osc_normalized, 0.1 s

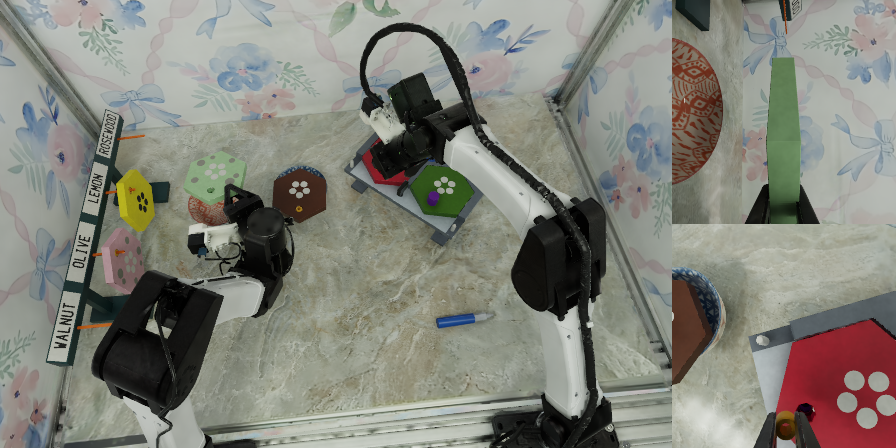R 511 -68 135, 39 35 -86, 52 -85 -11, 12. L 463 226 147, 88 45 -11, 12 2 99, 15. Camera 3 52 853, 47 -2 -88, -9 -100 -2

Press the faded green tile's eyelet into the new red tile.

[0.000, 0.000, 0.000, 0.000, 0.000, 0.000, 1.00, 0.003, 0.002, -0.026, 0.000, 0.000, 0.000, 1.00]
